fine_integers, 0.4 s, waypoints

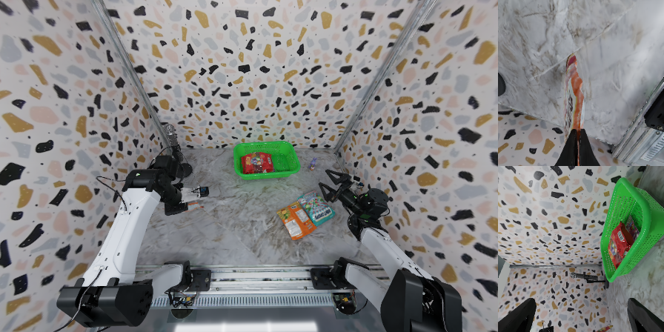R 330 -275 243, 86 51 -5, -4 -3 -100, 85. L 225 304 219, 21 -3 -98, -94 -27 -19, 4. Camera -57 64 791, 64 -2 -77, -1 -100 2
33049,-27510,24258,-14593,8312,-7982,8508,22451,30391,21946,-24069,18322,-2738,438

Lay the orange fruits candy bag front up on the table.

33200,-27572,24539,-14454,8365,-7867,8474,23816,34258,19518,-24791,17613,-2350,0
